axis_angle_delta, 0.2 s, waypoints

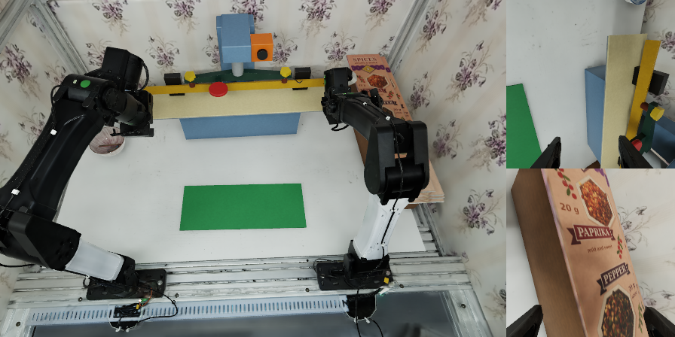R 470 -399 167, 44 -75 -49, -27 -64 73, 90. L 348 221 275, 51 -1 -86, 86 1 51, 50. Camera -145 -25 840, 52 -2 -86, -4 -100 0

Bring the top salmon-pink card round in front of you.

right position: -0.4 -0.3 0.9; rotation: -0.98 0.19 0.09 17.2; gripper: 9.0
left position: 0.0 0.0 0.0; rotation: -0.16 -0.81 0.57 0.1; gripper: 4.9
